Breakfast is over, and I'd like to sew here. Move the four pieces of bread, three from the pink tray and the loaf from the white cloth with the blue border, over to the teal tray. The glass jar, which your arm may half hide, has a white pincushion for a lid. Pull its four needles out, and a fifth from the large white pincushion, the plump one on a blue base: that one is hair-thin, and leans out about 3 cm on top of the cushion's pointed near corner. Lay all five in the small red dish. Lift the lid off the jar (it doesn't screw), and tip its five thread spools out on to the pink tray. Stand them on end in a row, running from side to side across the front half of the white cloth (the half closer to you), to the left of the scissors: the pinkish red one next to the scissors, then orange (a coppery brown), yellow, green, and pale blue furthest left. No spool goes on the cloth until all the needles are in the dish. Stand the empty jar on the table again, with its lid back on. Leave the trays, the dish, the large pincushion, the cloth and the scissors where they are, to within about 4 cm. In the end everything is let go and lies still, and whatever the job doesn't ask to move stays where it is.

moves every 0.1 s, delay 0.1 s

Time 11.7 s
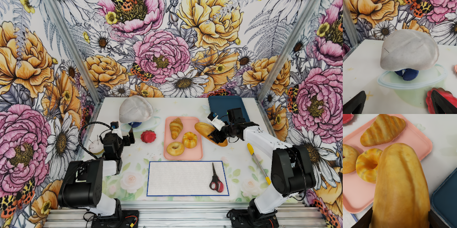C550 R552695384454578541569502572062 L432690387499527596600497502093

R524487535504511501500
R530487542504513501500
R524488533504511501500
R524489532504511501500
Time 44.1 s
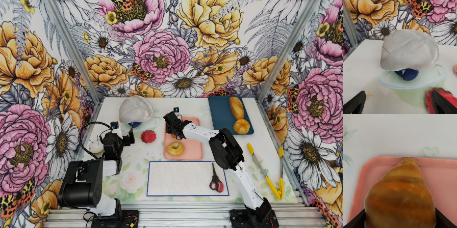C550 R502715409496575567600501504077 L432690387499527596600497502093

R501502498
R501501498
hold
hold
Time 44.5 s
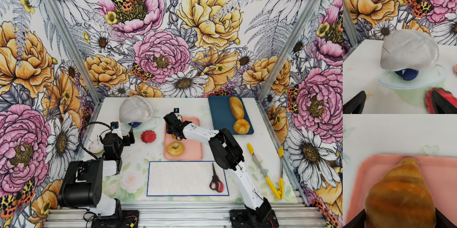C550 R503716409496575566600501504077 L432690387499527596600497502093

R500497500
R500498500
R500497500
R500497500
R499484501
R498470502
R498452504
R497435506
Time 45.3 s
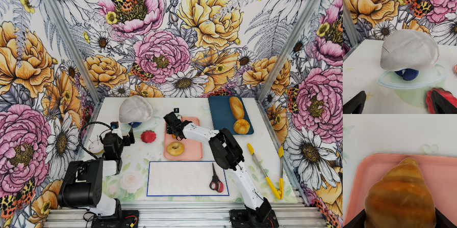C550 R503713409497576565600500504077 L432690387499527596600497502093

R510432511
R526437513500498500500
R542456515499497499500
R549472519499497499500
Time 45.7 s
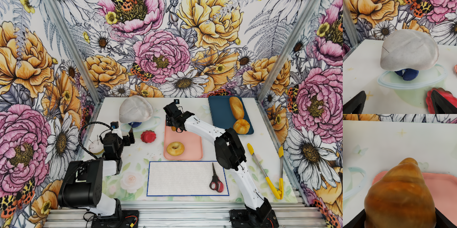C550 R506697413496575566600502505077 L432690387499527596600497502093

R548484518500496499500
R530492510500495499500
R524492511501493500500
R525487514503493502500
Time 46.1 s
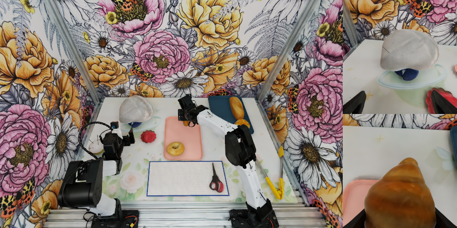C550 R522698418498577564600499504077 L432690387499527596600497502093

R531482517504493502500
R526478516505495503500
R528478519505495503500
R527480518505494502500
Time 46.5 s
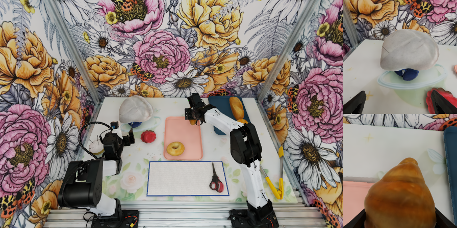C550 R532698422496577563600500507077 L432690387499527596600497502093

R532483518504493502500
R525484514504494502500
R528483516504495502500
R527482516505494501500
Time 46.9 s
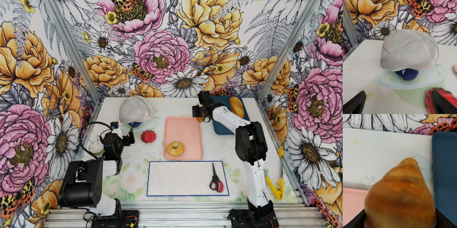C550 R543698426494578563600500510077 L432690387499527596600497502093

R532481518505493501500
R525482515505494501500
R528483516504494501500
R527483517504494501500
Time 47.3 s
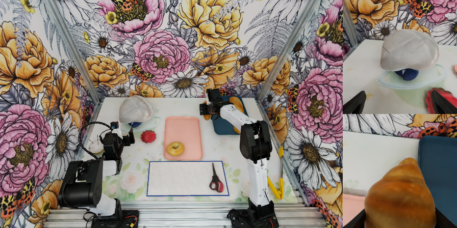C550 R554698430493577563599500512077 L432690387499527596600497502093

R532484520504493502500
R525484518504494501500
R527490518503494501500
R527499517501493500500
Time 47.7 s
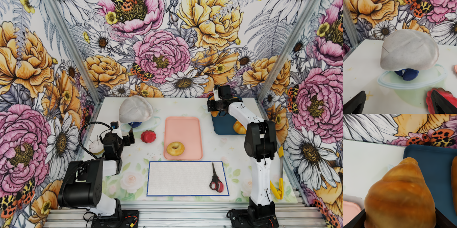C550 R565693435491575566599500514077 L432690387499527596600497502093

R532504519500493500500
R524508514499494500500
R524517515498495500500
R520523517498494500500
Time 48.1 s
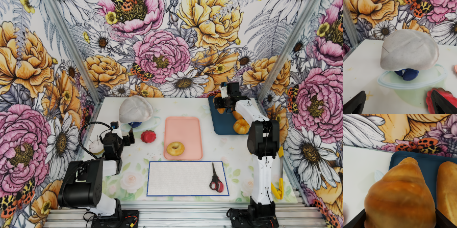C550 R575693440489574566599500516077 L432690387499527596600497502093

R514522517499494501500
R505528514498494501500
R498528511499495501500
R493524512500495501500
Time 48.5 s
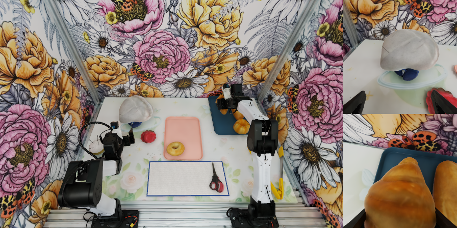C550 R578701443487576564598500520077 L432690387499527596600497502093

R492522512501496501500
R494517513502497501500
R495513513503497501500
R495508513504497501500
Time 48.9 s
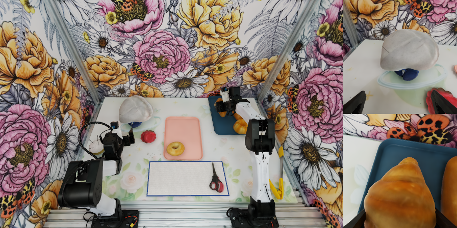C550 R578709444487577562598500520077 L432690387499527596600497502093

R495507512504497501500
R495506512503498501500
R495508511503498501500
R496510510502498501500
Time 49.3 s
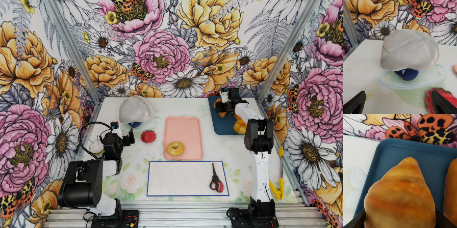C550 R578710446487576564598500520077 L432690387499527596600497502093

R496510509502498501500
R496508508502498501500
R496505508502498501500
R496502507502498501500
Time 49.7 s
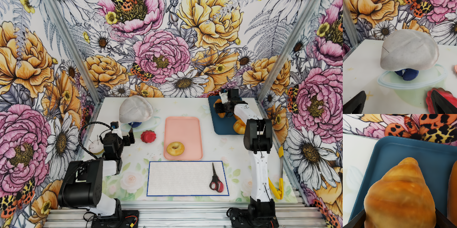C550 R578712446487576564598500520077 L432690387499527596600497502093

R496502507502498501500
R496502507502498501500
R496502507502498501500
R496502505
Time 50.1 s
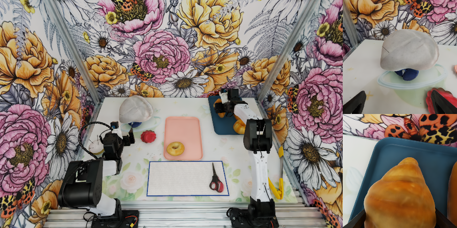C550 R578713447486575564598500521077 L432690387499527596600497502093

R497501503
R498500501
R498499501
hold
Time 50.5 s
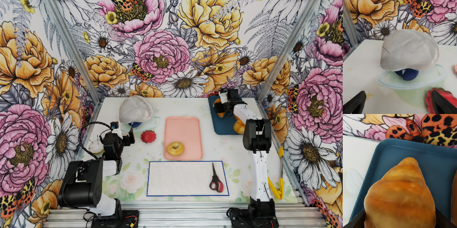C550 R577713448485575565598500522077 L432690387499527596600497502093

hold
hold
R500500500500500500514
R500500500500500500513
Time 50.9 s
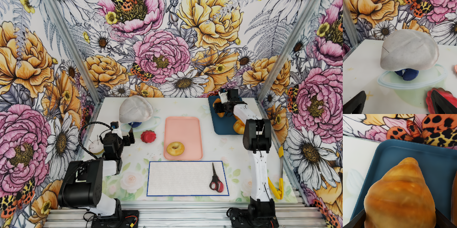C550 R577713448485575565598500522081 L432690387499527596600497502093

R500500500500500500509
hold
hold
hold
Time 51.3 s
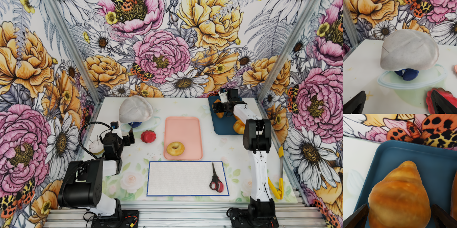C550 R577713448485574565597500522089 L432690387499527596600497502093

R503491495
R506481491
R507469486
R508457480
R502441470499499500495
R498430462500498500495
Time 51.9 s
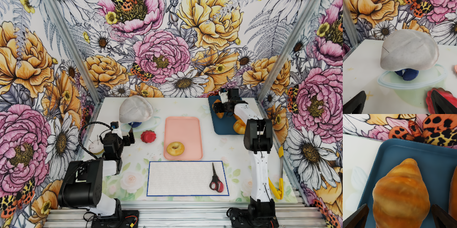C550 R577708445484575564597501523088 L432690387499527596600497502093

R489444457499496499490
R481465454497494498490
R474487453494492497490
R479500464493493498490
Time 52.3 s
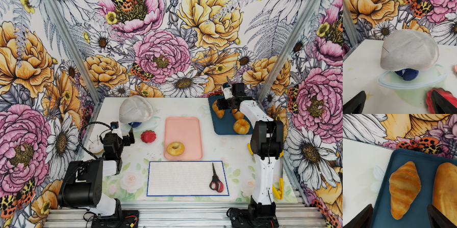C550 R573693434482575564596499528074 L432690387499527596600497502093

R479502465494493498490
R480497464496493498490
R477493458496492497490
R484486470499494498491
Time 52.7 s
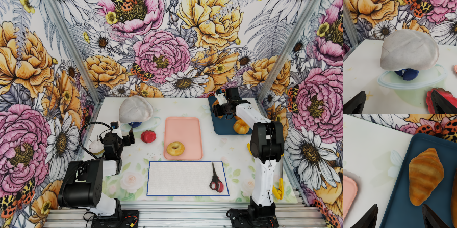C550 R565698424479580556593500536059 L432690387499527596600497502093

R480484471499494498495
R480489467498493497500
R477495459496492497500
R484495466497494497500
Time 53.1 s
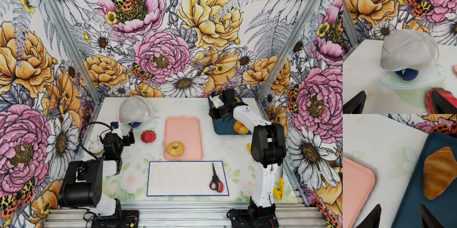C550 R556696417475581553590499544054 L432690387499527596600497502093

R483494466497494497500
R483494465497494497500
R479495458496493496500
R486494466496495497500
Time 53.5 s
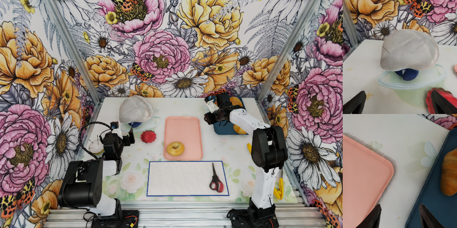C550 R548697408472583549586499551054 L432690387499527596600497502093

R485494466496495496500
R486496465496495496500
R483499458495494495500
R489498465496496496500
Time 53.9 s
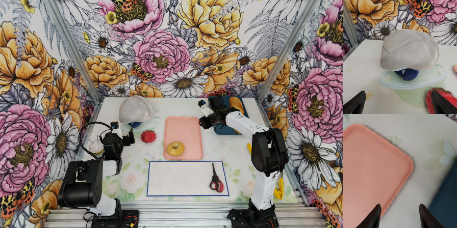C550 R540697400470585544581499558054 L432690387499527596600497502093

R487497465496495496500
R487497464496495495500
R484499459495494495500
R491498466496496495500
